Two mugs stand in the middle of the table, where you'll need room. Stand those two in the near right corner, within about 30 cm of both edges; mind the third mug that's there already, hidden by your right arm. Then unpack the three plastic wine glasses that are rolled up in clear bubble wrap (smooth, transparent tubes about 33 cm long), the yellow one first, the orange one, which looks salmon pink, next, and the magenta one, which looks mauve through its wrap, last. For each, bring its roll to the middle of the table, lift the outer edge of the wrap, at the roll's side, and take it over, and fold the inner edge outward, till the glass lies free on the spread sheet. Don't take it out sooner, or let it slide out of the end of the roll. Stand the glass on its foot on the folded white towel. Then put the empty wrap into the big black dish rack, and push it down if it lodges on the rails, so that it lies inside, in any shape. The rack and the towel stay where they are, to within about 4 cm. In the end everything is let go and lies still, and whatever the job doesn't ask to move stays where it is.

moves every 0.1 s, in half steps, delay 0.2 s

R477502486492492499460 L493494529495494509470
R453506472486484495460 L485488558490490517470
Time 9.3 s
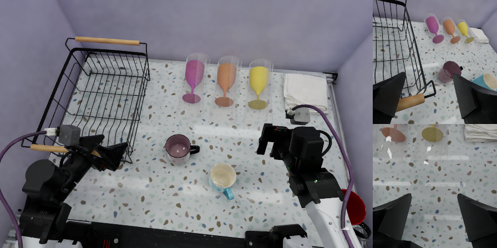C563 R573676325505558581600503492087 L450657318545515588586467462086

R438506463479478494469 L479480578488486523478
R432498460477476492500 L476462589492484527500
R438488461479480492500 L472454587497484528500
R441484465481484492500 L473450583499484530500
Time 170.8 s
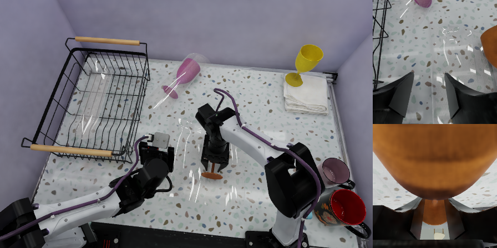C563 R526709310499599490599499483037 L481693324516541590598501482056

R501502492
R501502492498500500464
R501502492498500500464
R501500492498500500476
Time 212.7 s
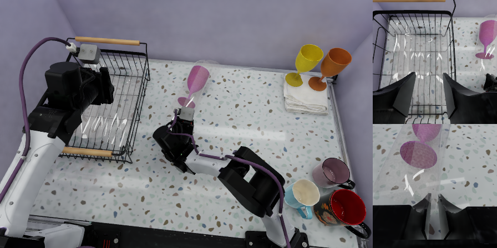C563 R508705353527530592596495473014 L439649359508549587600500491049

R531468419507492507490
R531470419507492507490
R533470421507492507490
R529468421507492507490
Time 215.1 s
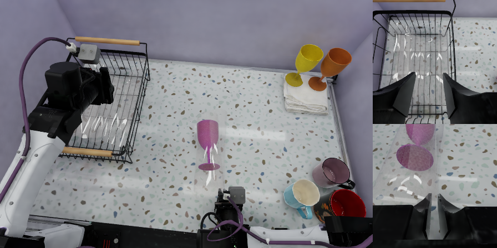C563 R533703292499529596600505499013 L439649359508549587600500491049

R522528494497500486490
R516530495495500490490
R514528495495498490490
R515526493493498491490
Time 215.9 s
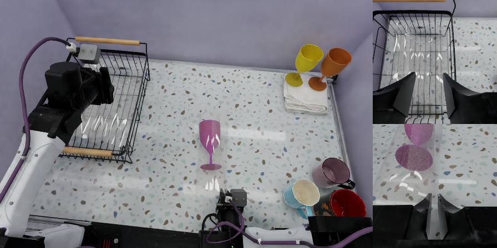C563 R534706292500525597600504498012 L439649359508549587600500491049

R511516493493498489490
R509514493491498491490
R507512493491498493490
R507510493491498495490
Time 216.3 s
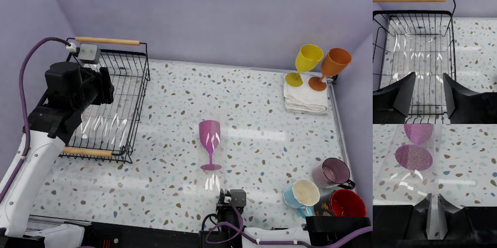C563 R535707292501525597600502499012 L439649359508549587600500491049

R505510493493500495490
R503510494494500497490
R504510496494500499490
R502508496494500497490
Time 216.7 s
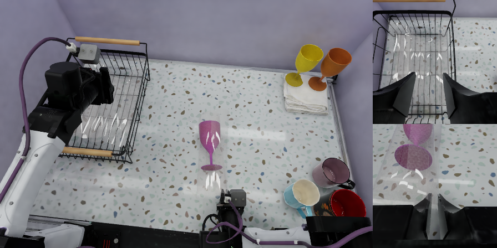C563 R536707292501526597600501499012 L439649359508549587600500491049

R500508496494500497490
R500512496494500497539
R500516496494500497539
R499516492496500498534
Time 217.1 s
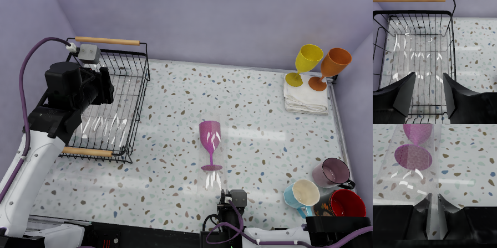C563 R536707292501527596600501499015 L439649359508549587600500491049

R494494501512500503500
R493472493512500505500 L522510482500500500523
R490460483505500508500 L545520464498502500523
R489452473497500506500 L563530446496502500517
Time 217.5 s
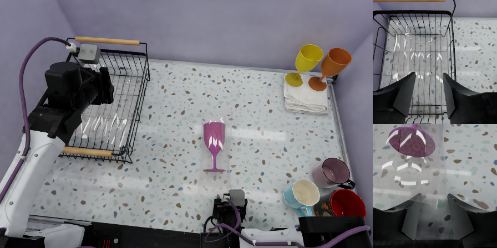C563 R537713288501536593600497500050 L439649359508549587600501491055

R490454483501502508500 L555530447
R486432495503502510500 L549530447
R482412504503502512500 L545532446496494498500
R474394506501500514500 L555540439494496501500
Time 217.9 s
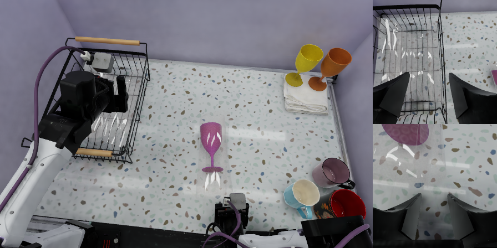C563 R539713282504547588600493499050 L449651352512550586599501486072

R473404513507498513500 L546532450
R484406526509498505500 L541532448496494500500
R493408539508498499500 L539534444494492501500
R490394547506498501500 L550538435494494503500
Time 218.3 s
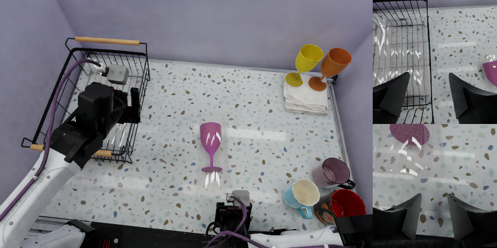C563 R537704279502556583600498499050 L458654345513550586599500484072

R484402546511496505500 L541534444494496503500
R487410553512494503500 L535536443492494503500
R494422561514496499500 L533536441490490505500
R495416573512498501500 L544538432490492505500
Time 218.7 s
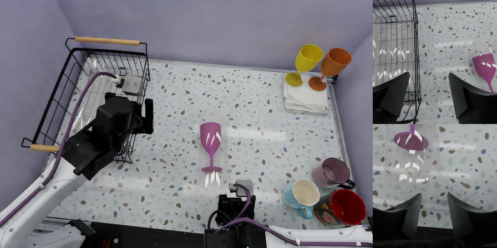C563 R538695281501564577600499500050 L468656338516550585598499482072

R486420566517498507500 L535536441491494507500
R482422572517498509506 L531538445491492507500
R485426580519498508506 L531538447491490509500
R490422593517502509505 L545540440491492509500
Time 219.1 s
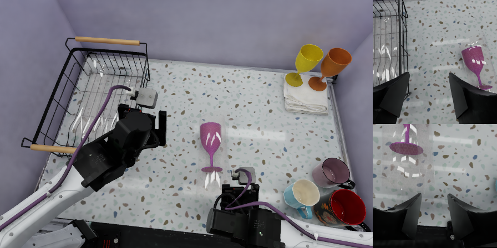C563 R540691285503569572600495501051 L477657330518551584598498481072

R486424586523502510500 L537534448493494509500
R490422589521500510500 L534524453495492507500
R501422598521498508500 L534518453497490506500
R512416613517502509500 L547518445497492506500
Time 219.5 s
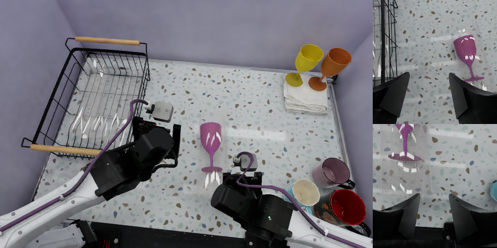C563 R542689291502574567600495502056 L486662322518554582598499479072

R509418604523502508500 L538520452497494506500
R515422599523498508500 L532524453497492508500
R527432598522498504500 L530524453497490508500
R546434606522500502500 L543520444497492508500
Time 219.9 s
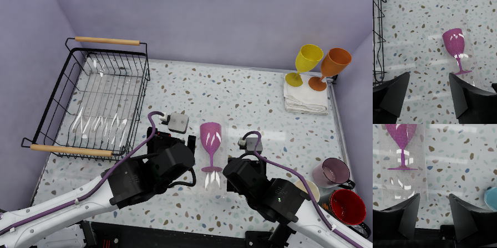C563 R546685299499579561600498503056 L496663314519556581598498478072

R537432599526502502500 L534520451499494510500
R539434599526498500500 L528522453499492510500
R547434602526498498500 L528522455499492510500
R563434613524500498500 L541520446499492510500
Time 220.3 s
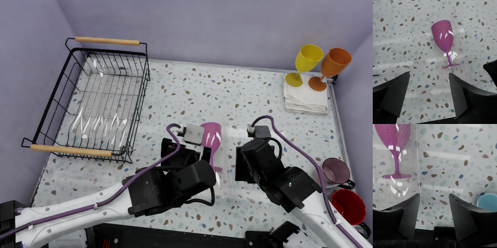C563 R551684305497582557600501504056 L505665306520558579597497477072

R558436603528502495500 L530520453501494512500
R557436601528500493500 L526524453501494512500
R562438603525498492500 L524522456501494512500
R576436612525500490500 L537518448501494512500
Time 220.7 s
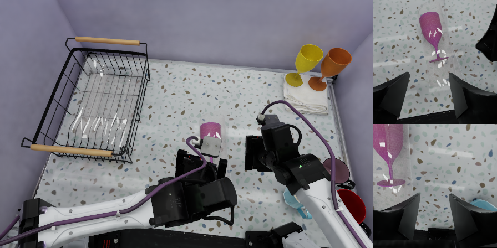C563 R558683312494584553600504505056 L514667299521559578597497476072

R574440602525504488500 L528518455503496512500
R575444598523502486500 L520530458503496514500
R581444599523500484500 L514536461503494514500
R596444608518502482500 L526538459503496514500
